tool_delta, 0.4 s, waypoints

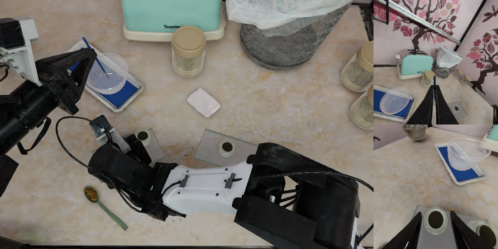R -151 664 258, -48 58 66, 80 -1 60, 56. L -151 415 319, 60 2 80, 74 -38 -55, 2. Camera 695, 2 90 43, 100 -3 0

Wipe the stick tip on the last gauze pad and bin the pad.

R511504476501499499501 L500500500500500500498
